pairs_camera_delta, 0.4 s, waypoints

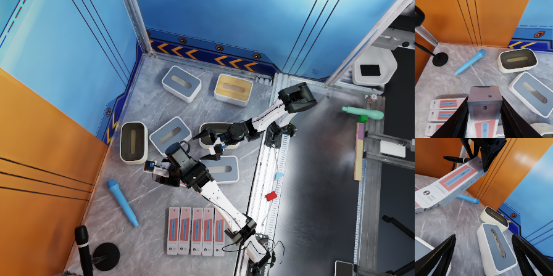R -35 43 1156, -95 32 0, -31 -92 -25, 93. L -182 139 1030, -71 20 68, 8 -93 35, 47. Camera 1299, 0 -29 -96

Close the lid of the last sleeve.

R: position x=+7 y=-1 z=+6 rotation rx=+0.5 ry=+1.0 rz=+0.0 grip=+1 | L: position x=-5 y=+51 z=+18 rotation rx=-19.9 ry=+20.4 rz=+23.1 grip=-11
